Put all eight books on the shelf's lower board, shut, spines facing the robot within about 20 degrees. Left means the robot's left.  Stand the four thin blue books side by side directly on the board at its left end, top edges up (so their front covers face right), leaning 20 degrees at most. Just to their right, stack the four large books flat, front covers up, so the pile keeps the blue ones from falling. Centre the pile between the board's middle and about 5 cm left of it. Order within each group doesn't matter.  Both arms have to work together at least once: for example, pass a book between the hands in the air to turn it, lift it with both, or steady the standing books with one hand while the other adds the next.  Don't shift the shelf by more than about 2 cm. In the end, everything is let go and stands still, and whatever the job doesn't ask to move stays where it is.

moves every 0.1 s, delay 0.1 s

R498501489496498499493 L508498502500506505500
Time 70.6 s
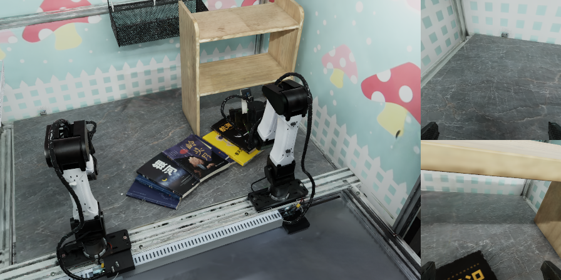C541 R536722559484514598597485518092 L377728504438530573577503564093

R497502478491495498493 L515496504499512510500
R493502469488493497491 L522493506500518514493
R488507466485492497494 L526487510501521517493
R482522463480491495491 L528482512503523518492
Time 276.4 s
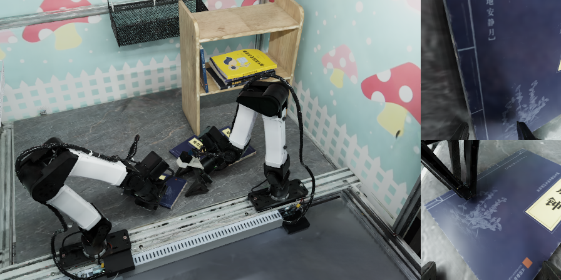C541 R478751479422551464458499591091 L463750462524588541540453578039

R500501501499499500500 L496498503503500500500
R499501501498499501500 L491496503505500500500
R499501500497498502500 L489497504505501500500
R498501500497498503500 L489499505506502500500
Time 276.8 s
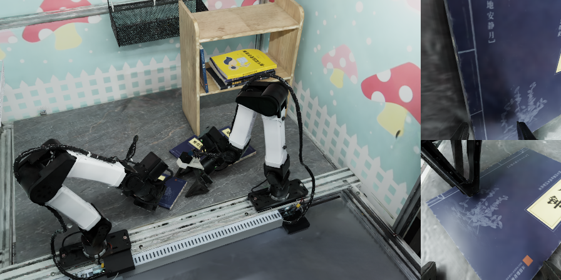C541 R478751478422551463457501590091 L462749461524587543540451578039

R497499501498499503500 L493501507504502501500
R498499502 L498500507503502500500
R497499499 L503498511503502500500
R496500495 L505496515
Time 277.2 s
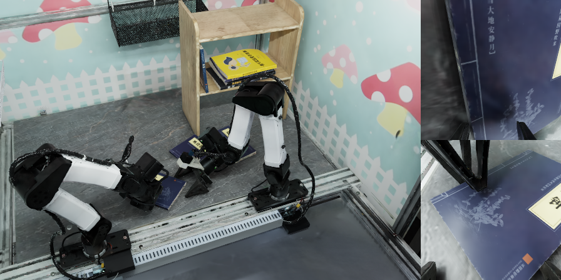C541 R478751478422548461455501590091 L459750462523586545540450576039

R497500495 L507494517
R497500496 L510491520503501499500
R499500494 L511487519504501498500
R500500493 L511485519504501497500
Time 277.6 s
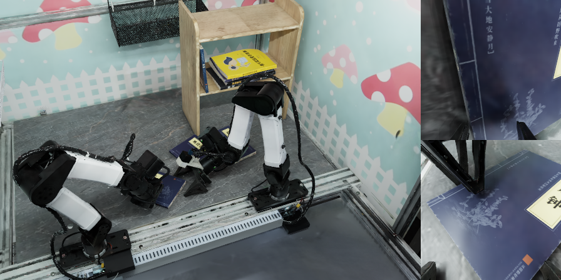C541 R477751480421548463458501591091 L459750464521588543542452577039

R500500491498497500500 L512477520505501496500
R500500491498497500500 L513468522506501496500
R500500492498498500500 L516458526507501495500
R500500494498500500500 L521450531508501494500
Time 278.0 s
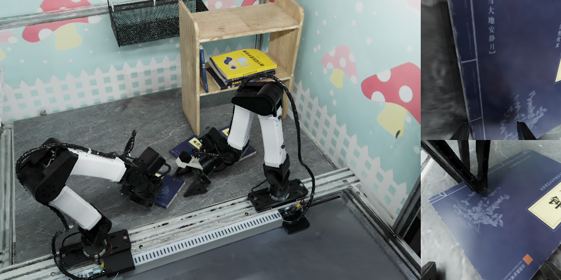C541 R477751479421548463458501591091 L458749464518590539543457579039

R498500493499507500500 L524446535510501492500
R496500491499514500500 L526445538511502491500
R494500490499520500500 L528451538512502489500
R492499491497523500500 L530456538513502489500
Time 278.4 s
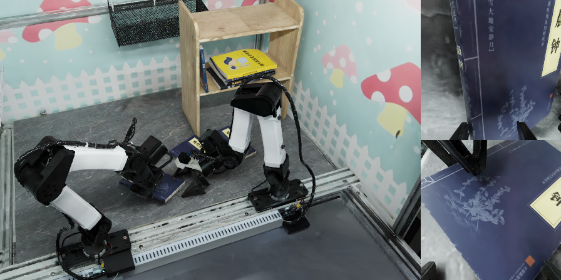C541 R475751479417549472468499595091 L458741465514593535545462581040

R491499492496524500500 L531464534515502488500
R490498492496525501500 L531470530515501487500
R493498493496517501500 L531482523516501486500
R497499494496509501500 L530493516516501486500
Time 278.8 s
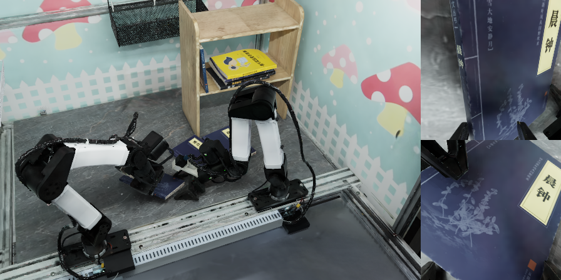C541 R473751478413549495493498600092 L458739465513593534546464581040

R499499495496502501500 L530500513517500485500
R500499495496500501500 L529501512517499485500
R500499496496500501500 L527498513519499482500
R500498498 L522495513522498482500
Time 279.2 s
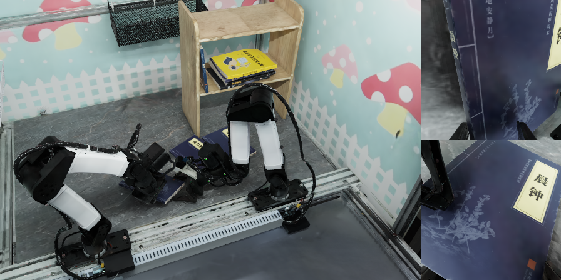C541 R472752476413549498498500600092 L460745462516591539547458578040

L515489517524497481500
L510486520525497481500
R500499502 L508479524525497482500
R501500503 L509471526525497483500
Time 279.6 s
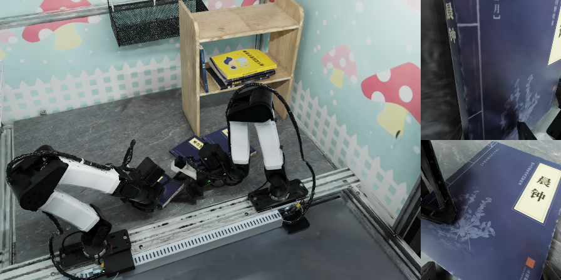C541 R472751475412548496497503600092 L461749462526581553540441570040

R501500503 L509466527524497486490
R500500503 L509462528524497487490
R500500503 L509462527522497488481
L508467525520497489485
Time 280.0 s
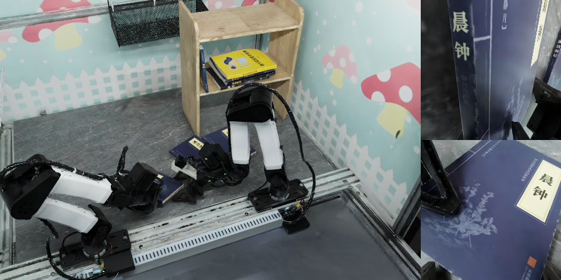C541 R472751476412548496498503600092 L461746465533569565533428560027

R501498502 L506473519518498490476
R503497502 L502483511515498492483
R510493504502500497500 L497492504508498496492
R517488505502500494500 L498490504506498497492
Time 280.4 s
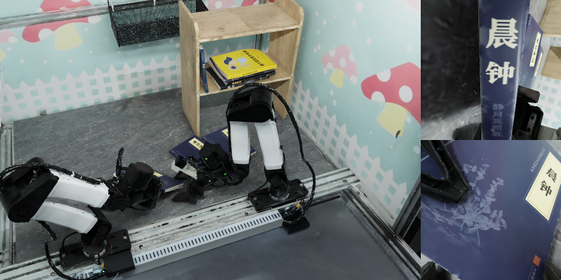C541 R473751475412548496497503600092 L463740469538555575525416549009

R523479507502501489500 L500485504504498498492
R524477511503502486500 L502481504504499498492
R524486511503502484500 L503480505504499498492
R521495509503502482500 L506476506504499497492
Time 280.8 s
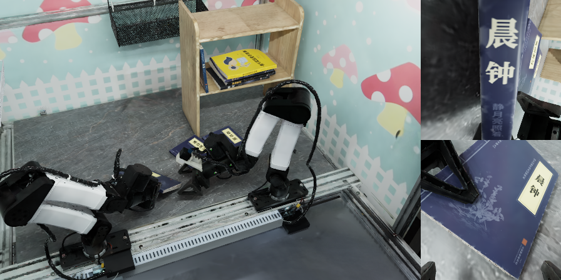C541 R478741475414551495496503600092 L462739469536555575525416549009

R518499508502502482500 L509474506505499497492
R514494508503502485500 L509473506505499496492
R509488509503502490500 L508474507505499496492
R506487509504502493500 L507476508505499496492
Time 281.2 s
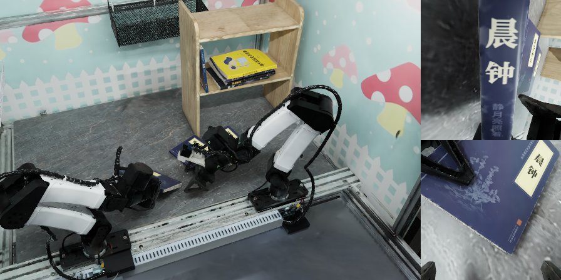C541 R483740476423563494496505600092 L462738468536555575526417549009

R505487509504502495500 L507476508505499496492
R503484509504502496500 L508476507505499496492
R501481510504502498500 L508475507505499495492
R499479511505502499500 L509474507505499495492
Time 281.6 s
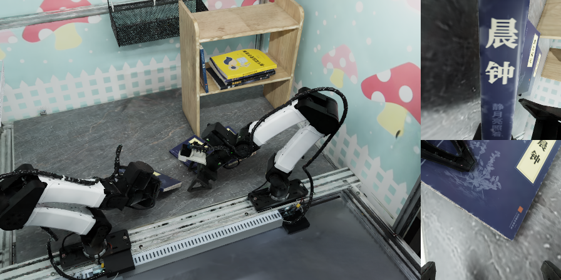C541 R486739475429570493496506600092 L462737468536556575527417549009

R498482511505502500500 L508475508505499495492
R497485510505502501500 L508477508506499495492
R496486510505502502500 L507478508506499495492
R495485510505503503500 L507479508506499495492
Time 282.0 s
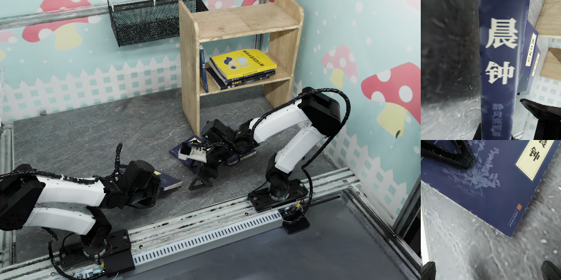C541 R487738476431572493495506600092 L463735468536556575527417549009

R494484510505503504500 L507479508505499495492
R493483510505503504500 L507479508505499495492
R493485510505502504500 L506480507505500495492
R496491508504502502500 L505486505504500496492
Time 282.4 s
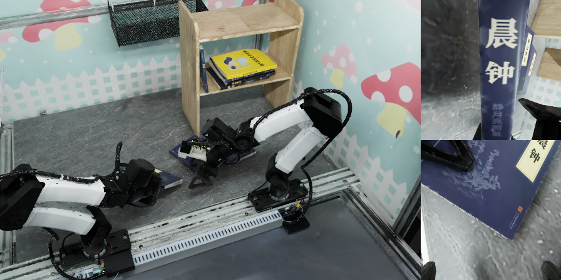C541 R486736476430571494496504600092 L464733469536554576525416548009

R499498505 L503492503503500498492
R500500502 L502496502
L501497502
L501498501
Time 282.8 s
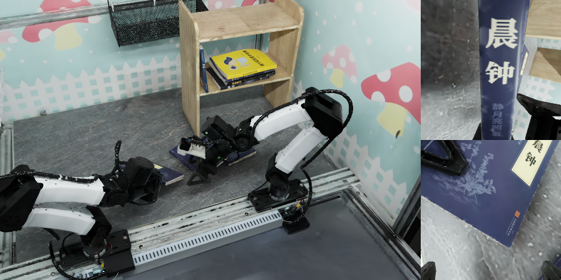C541 R486734478429571498498501600092 L464731470537551578523414546009

hold
hold
hold
hold
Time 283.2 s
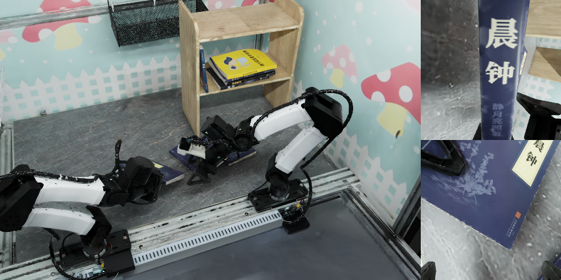C541 R486734478429571498498501600092 L464730470537551578523414545009

hold
R507499507499503500500 L500498501501500502492
R513498515499506500500 L500496502502499505492
R523498525499510499488 L499492504504498508492
R530501528498511498488 L498491504505498511492
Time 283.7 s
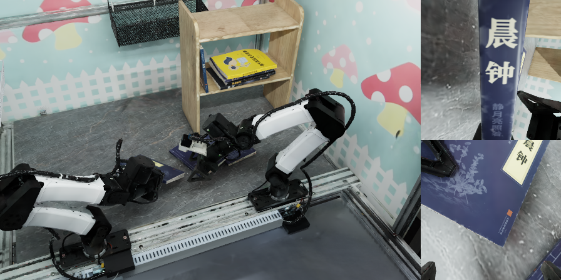C541 R487732482428569502503500600089 L465729470536550579524413544009

R532506525497510496493 L495493504504497513492
R535511522496510494491 L496494506505496516492
R537515520495510493492 L498493509507496518492
R536515518495509494500 L499492510507496518492
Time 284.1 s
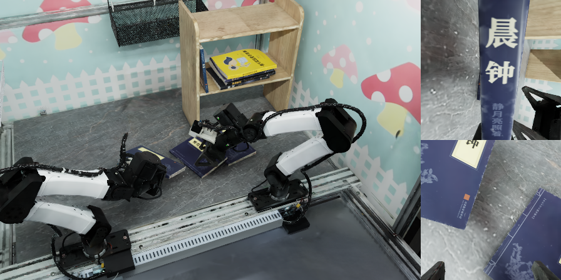C541 R495728494428568515519499598074 L467724473531548582532413538009

R536514517495509494491 L500489513509496518492
R536514517495509494491 L503486515510496519492
R534514515495509495495 L505486515510496518492
R534511516495509496491 L508484517511497517492
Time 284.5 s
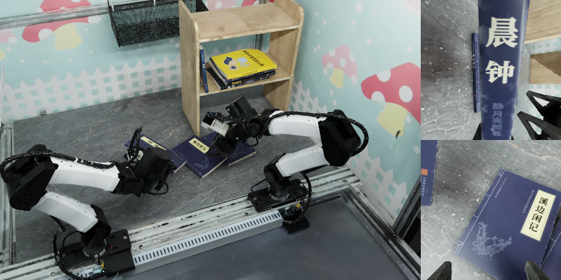C541 R506728505434570525535499594064 L470720477522545587546417532009

R533508516495509497491 L509482518512496517492
R530507515495509498500 L510483517512496517492
R529503515496509499494 L512482518512497517492
R528499518497509499494 L513481518512496517492
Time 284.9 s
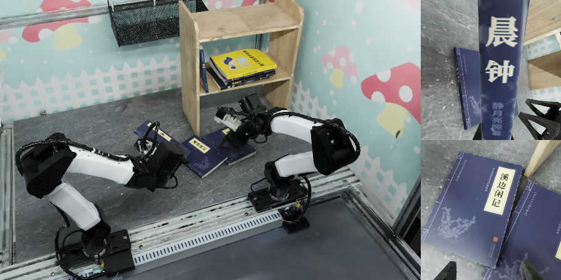C541 R517730513441573534550500587054 L475715482514538591558422524009

R526497518498508500500 L512482518511496516492
R526498518498508500500 L513482517511496517492
R528500517497508500500 L514482517511496518492
R527500516497508500500 L514484516511496518492
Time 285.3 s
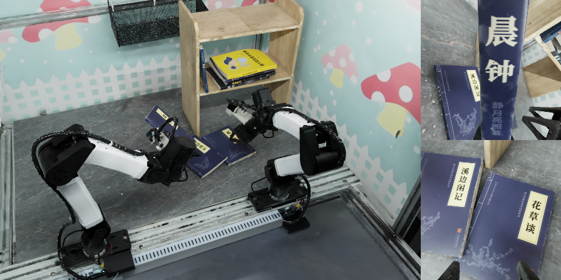C541 R528728522448574543562498578050 L481710489507529595568429517009

R527499517497508501500 L515484516511496518492
R527498518498509501500 L516483516510495519492
R525499517497509502500 L515483515509495518492
R523498516498507502500 L519480517510495519492
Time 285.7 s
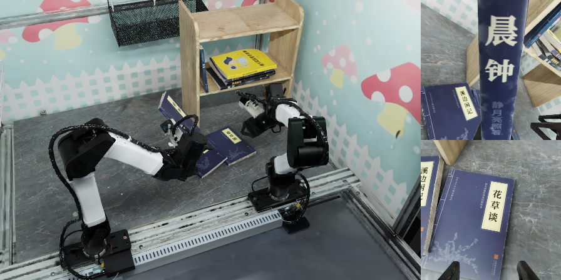C541 R540727529456575550573498568050 L488705495500519598578439512009

R521498515498507502500 L521480518511495522492
R514499510499504502500 L516486514508496518492
R509500507499502503500 L518484514508495519492
R507500506499502503500 L520480516509495520492
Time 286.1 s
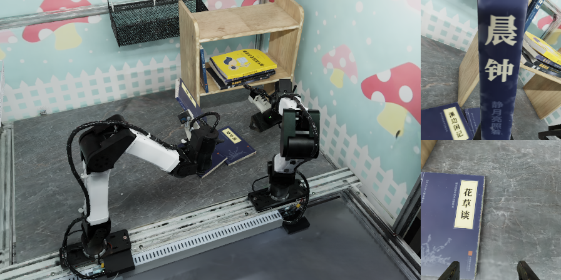C541 R548726535462576553580497560050 L495699501494508599587452509009

R504500505499501503500 L518484513507496517492
R500499503 L519484515507496520492
R497500501500499503500 L521482517508495522492
R497501500500498503500 L519486514506497518492
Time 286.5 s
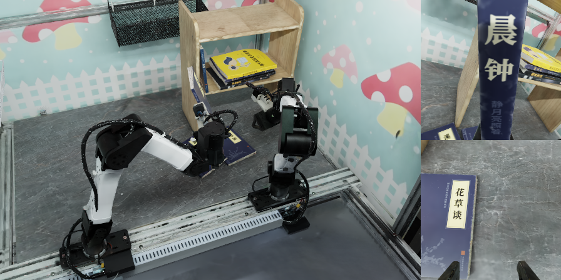C541 R550726536464576554581498558050 L502693506488498599593466511009

R497501500500499503500 L518487516506497520492
R497501500499499503500 L517486519507496522492
R496501499 L519486527510495525492
R497502499 L516492529510494528492
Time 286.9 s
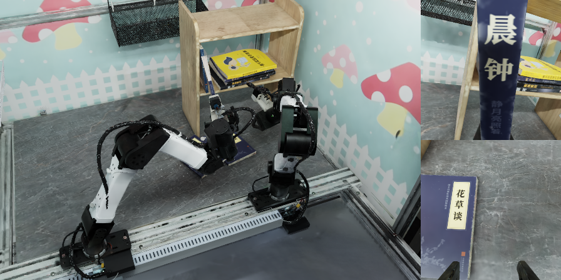C541 R550726536462575554581499559050 L509688511483488598597480515009

L509497526507495523492
L506497523505497516492
L506496520504499511492
L507498520503500508492
